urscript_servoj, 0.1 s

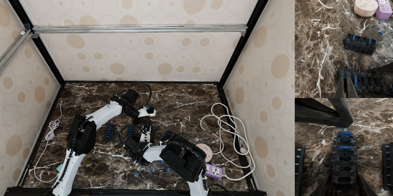R joints 55 111 52 -8 47 57, 316 -78 24, 75 -21 -63, -24 -97 4, 46. L joints -32 142 117 -45 47 60, 392 -91 77, -18 -75 -63, -98 22 2, 4. Camera -100 -74 929, 62 -1 -79, -2 -100 -1
servoj([0.9522, 1.9422, 0.9154, -0.1353, 0.8245, 0.9898]) # right
rq_move(130) # right
servoj([-0.5658, 2.4701, 2.0444, -0.7768, 0.8219, 1.0486]) # left
rq_move(244) # left

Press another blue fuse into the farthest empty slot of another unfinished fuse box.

servoj([0.9558, 1.9315, 0.9137, -0.1335, 0.8120, 0.9752]) # right
rq_move(147) # right
servoj([-0.5677, 2.4749, 2.0467, -0.7776, 0.8286, 1.0561]) # left
rq_move(255) # left
